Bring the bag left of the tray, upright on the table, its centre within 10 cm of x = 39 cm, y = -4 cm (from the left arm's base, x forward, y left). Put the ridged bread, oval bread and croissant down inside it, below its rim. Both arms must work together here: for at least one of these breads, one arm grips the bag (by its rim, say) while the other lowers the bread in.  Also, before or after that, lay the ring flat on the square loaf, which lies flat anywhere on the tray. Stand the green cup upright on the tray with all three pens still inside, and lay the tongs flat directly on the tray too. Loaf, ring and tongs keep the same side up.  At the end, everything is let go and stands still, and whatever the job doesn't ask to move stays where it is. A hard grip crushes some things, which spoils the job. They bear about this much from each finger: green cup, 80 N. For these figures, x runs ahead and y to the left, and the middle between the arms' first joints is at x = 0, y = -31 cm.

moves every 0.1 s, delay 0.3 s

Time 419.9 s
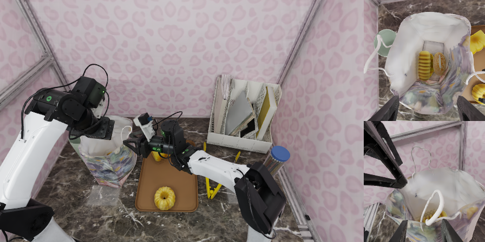C544 R448636361404513525527525593046 L430624358489588546599513498076

R558457464502501500506
R556470455498502493500
R549493450493505482500
R545514450489508474500
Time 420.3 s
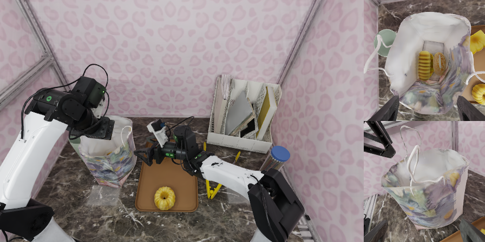C544 R461642359406520528533528590090 L430624358489588546599513498076

R539535452487511466500
R536548452486512461500
R532555457488512458500
R529553465492512459500
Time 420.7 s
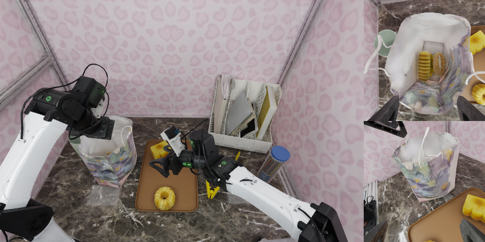C544 R480642344415542532545527585091 L430624358489588546599513498076

R518551480496510466500
R508554492498510473500
R497544505501509486500
R488534512503507497500
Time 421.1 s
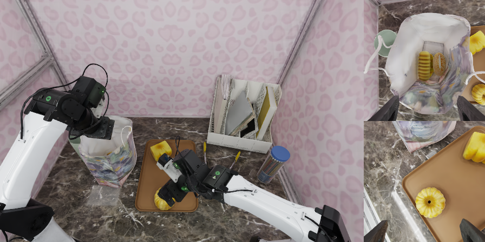C544 R490666326448581526560513579091 L430624358489588546599513498076

R484511514505506506500
R478491514506505511500
R477479513506504513500
R478478511505503513500
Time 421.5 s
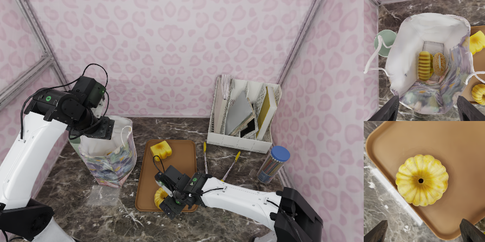C544 R496686323474594522564500577091 L430624358489588546599513498076

R479479509504503513500
R479479509504503512500
R481480507504503511500
R485482505503502509500
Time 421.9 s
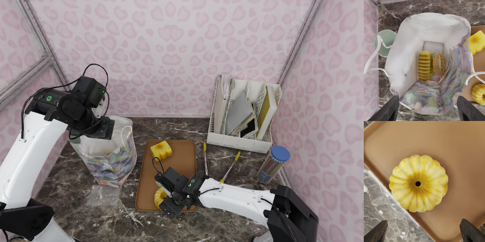C544 R495689325475594524565498576091 L430624358489588546599513498076

R488485503502501507500
R493489502501500505500
R497495500
hold
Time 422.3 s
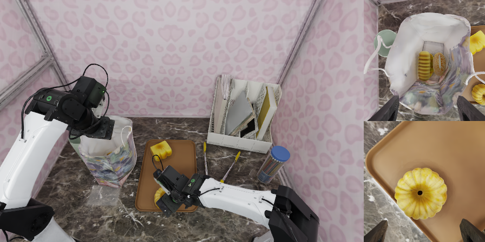C544 R492686327469591528567500574091 L430624358489588546599513498076

R501501498
R501502499
R502502499
R502502499
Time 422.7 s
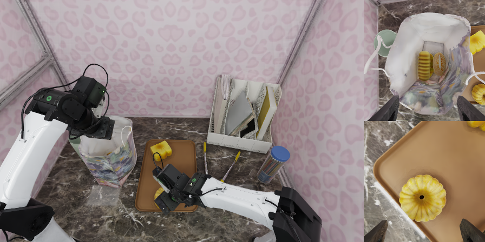C544 R490683327466589529568502574091 L430624358489588546599513498076

R502502499
R502502500
R502502500
R502502500
R502502500
R502502500
R502502499
R502502499
R501502499
R497511503
R492520506501500500500
R488529509
R486536510
R486535511
R486531511
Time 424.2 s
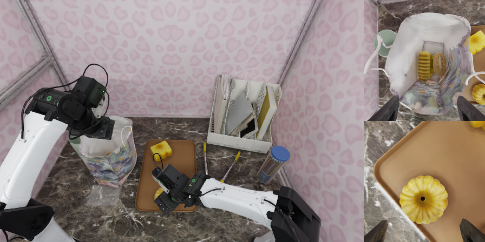C544 R489684327465589529567502574091 L430624358489588546599513498076

R487525510
R489521509
R492515507
R495510505
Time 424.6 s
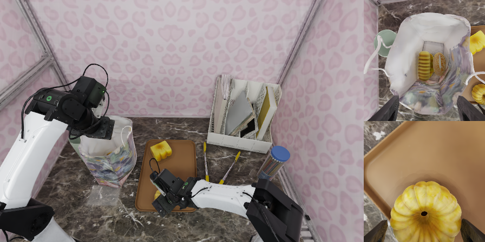C544 R487695329467590528567502574091 L430624358489588546599513498076

R497508503
R498508502
R499508501
R500508501
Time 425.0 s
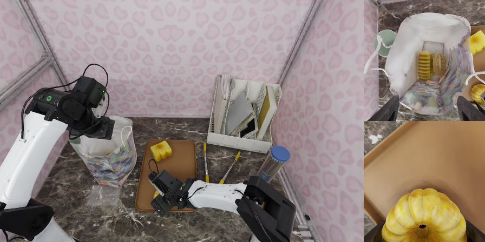C544 R484698331465589529567502574091 L430624358489588546599513498076

R501508501
R501505500
R501503500
hold
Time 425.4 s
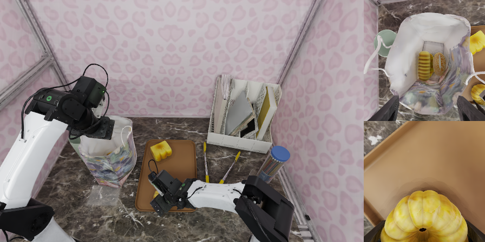C544 R484699331465589529567502574091 L430624358489588546599513498076

hold
hold
R500500500500500500474
R500500500500500500474
R500500500500500500485
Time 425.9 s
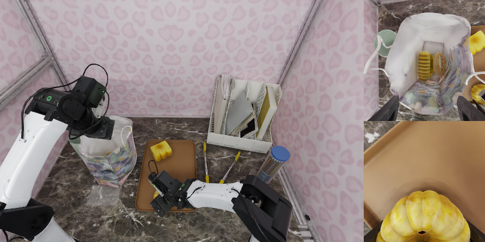C544 R484700332465589529567502574091 L430624358489588546599513498076

R500500500500500500486
R500500500500500500486
R500500500500500500486
R500487500
R500474500
R499457504
R498442508
R496441523
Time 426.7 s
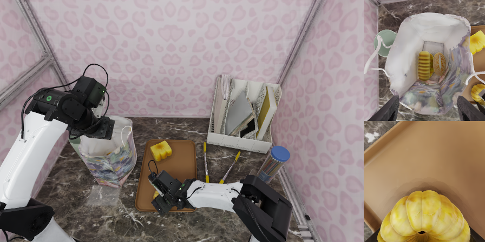C544 R484700331466589529567502574080 L430624358489588546599513498076

R497449534501501501490
R498469545
R497487550498501498490
R495500552497500497490
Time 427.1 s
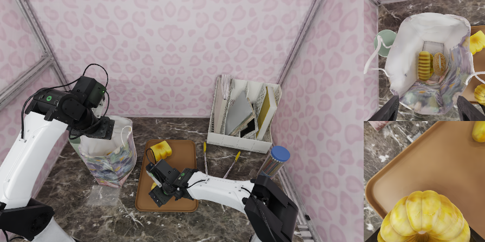C544 R482686337464588530568502574080 L430624358489588546599513498076

R494502552497499497490
R491496554499499499490
R489492555
R490492555500499500490
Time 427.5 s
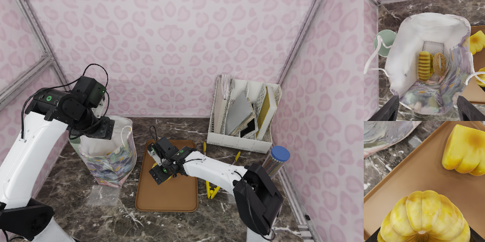C544 R482682354466589532571502571080 L430624358489588546599513498076

R490495554499500500490
R492499551
R493502547497500499490
R497511527497499498490
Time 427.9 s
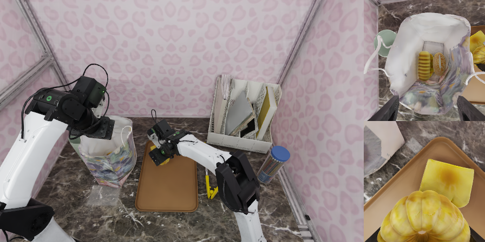C544 R478682377467588533572501569080 L430624358489588546599513498076

R500519508496498498490
R502519493496498498490
R498514493497498499490
R496507496
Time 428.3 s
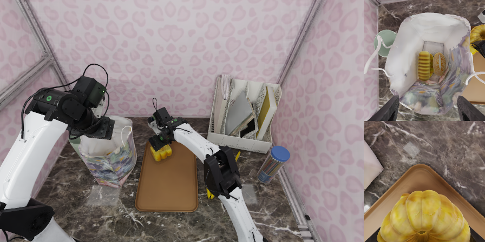C544 R476683394467587535574501568080 L430624358489588546599513498076

R495501498
R495501498
R495501498
R495501497
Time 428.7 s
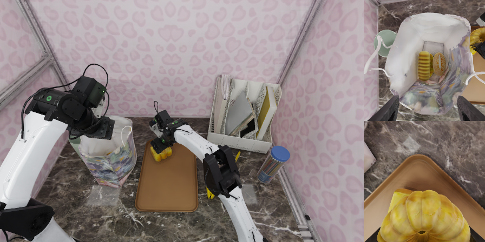C544 R478688393469589532573501568080 L430624358489588546599513498076

R495501497
R496501498
R496502498
R496501498
R497501498
R497500498
R498500499
hold
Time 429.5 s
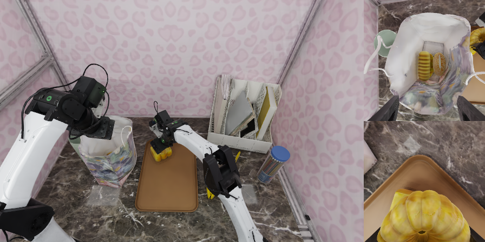C544 R478688393468589532573502568080 L430624358489588546599513498076

hold
hold
hold
hold
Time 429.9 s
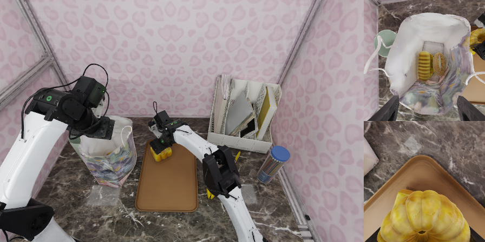C544 R477689392468589532573502569080 L430624358489588546599513498076

R500499500500500500514
R500499500500500500513
R500499500500500500510
hold
R501498501
R501498501
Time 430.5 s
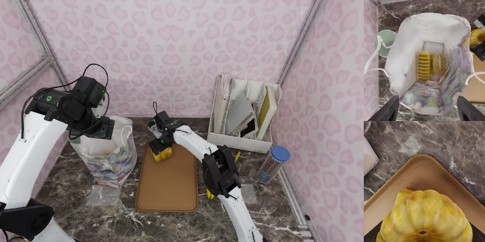C544 R477689392468590531573502569091 L430624358489588546599513498076

R501485500
R502473500
R512456493498504499500
R524448484494508498500
R545452469487515496500
R563451460483521495500
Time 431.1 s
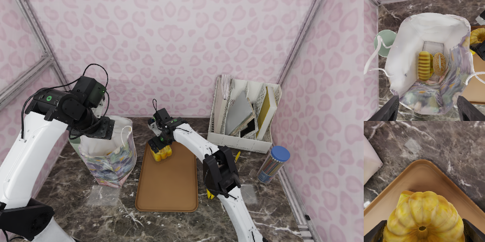C544 R476683393467589532573502569091 L430624358489588546599513498076

R577455451481526494500
R586461449481530493500
R589477446480532492500
R586491446480532491500
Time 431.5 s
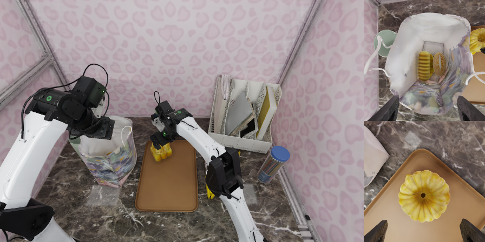C544 R482674387471592526577506563091 L430624358489588546599513498076

R582506446481532490500
R580514448483531489500
R571527454487528489500
R563537461490525490500
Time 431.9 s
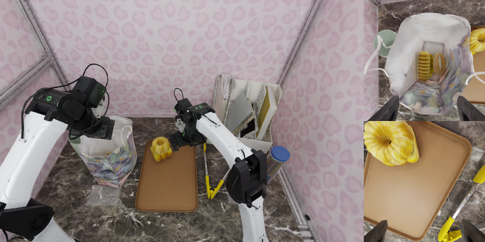C544 R509666369484598512594512533091 L430624358489588546599513498076

R543542476496518493500
R526543491500512495500
R512525502505507498500
R507508506506504499500
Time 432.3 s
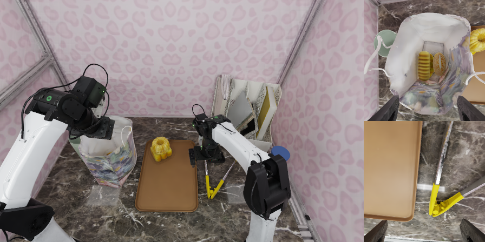C544 R528675353494600497599506509091 L430624358489588546599513498076

R507498506505503499500
R508496502504503498500
R509496499502503497500
R509496497502503497500
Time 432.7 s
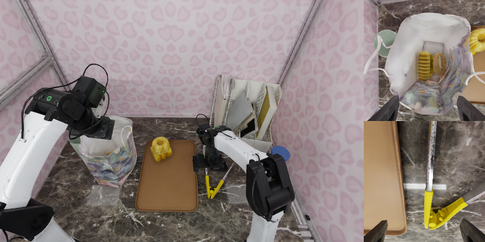C544 R533686350496600495600504500091 L430624358489588546599513498076

R508496497501502498500
R506496497
R504496499
R503499498
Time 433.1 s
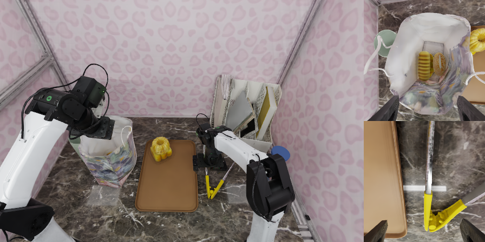C544 R533686351496600497600503499091 L430624358489588546599513498076

R502501498
R501501497
hold
hold
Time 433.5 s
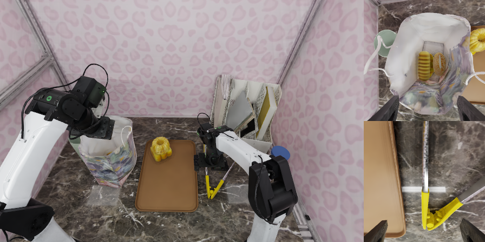C544 R534685351497600499600503498091 L430624358489588546599513498076

R501510499499499500460
R501520500500499500460
R500528501500498500465
R498530505502498501485
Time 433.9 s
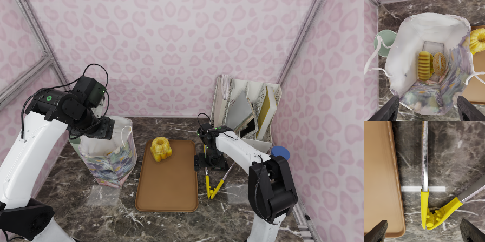C544 R534685351497600498600503498082 L430624358489588546599513498076

R497529509503498501493
R496531509
R496529509
R497527508
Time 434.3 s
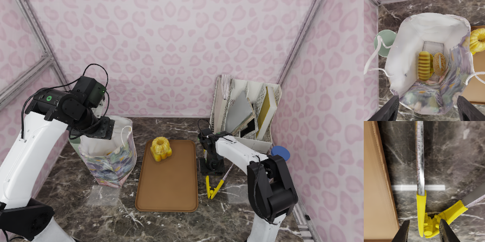C544 R535691348498600496600502498038 L430624358489588546599513498076

R497520508
R497514507
R498510506
R498510504
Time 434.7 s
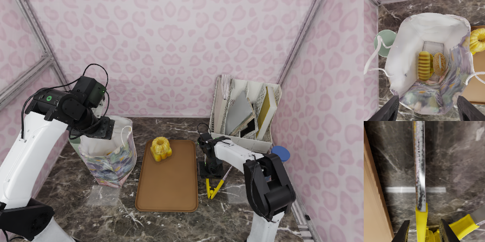C544 R535698349498600498600502498038 L430624358489588546599513498076

R499510503
R499510502
R499508502
R499505501
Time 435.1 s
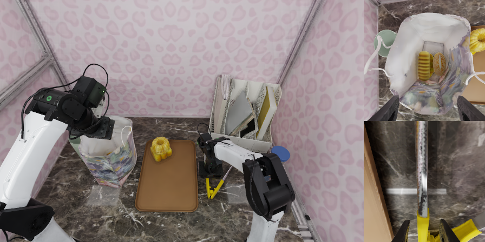C544 R535699350497600499600503498038 L430624358489588546599513498076

R499502501
hold
hold
hold
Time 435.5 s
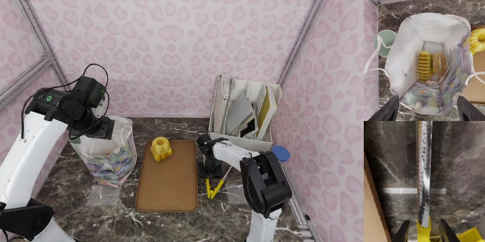C544 R535701351498600498600502500038 L430624358489588546599513498076

hold
R500500499499500500462
R500500500499500500462
R500499500500500500485
R500499500500500500487
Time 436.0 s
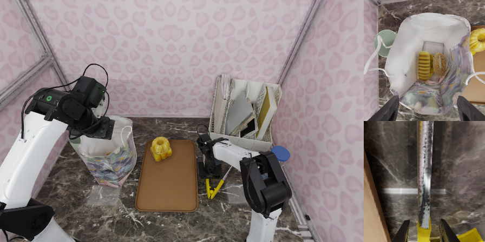C544 R535701351497600499600502500026 L430624358489588546599513498076

R500499500500500500487
R501499500500500500487
R500487496
R500474492
R490469480500492500490
R481465471500485500490
R469470465502477501490
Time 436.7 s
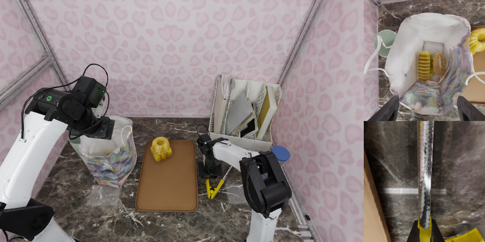C544 R535701351498600498600502500014 L430624358489588546599513498076

R465479461502473501490
R467488460501472501490
R469491460501472501490
R467491464502472501490
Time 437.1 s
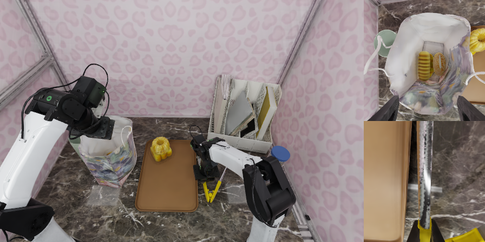C544 R530695344498600496599502512014 L430624358489588546599513498076

R464490467503472502490
R461492483503475503490
R460494499503478503490
R463496520503486503490
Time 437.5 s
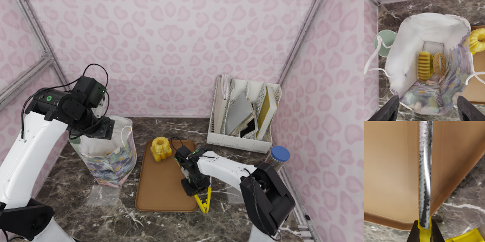C544 R517695331501600494589502545014 L430624358489588546599513498076

R467499532502492502490
R475502533502496501490
R480503532
R488506522
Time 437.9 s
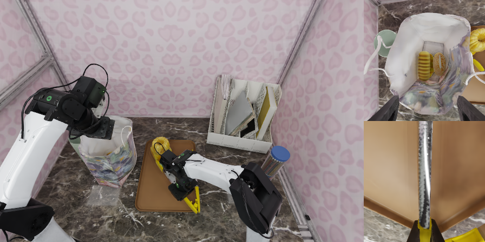C544 R506694330500600495578503562014 L430624358489588546599513498076

R494508514
R498507507
R497506506
R497505505
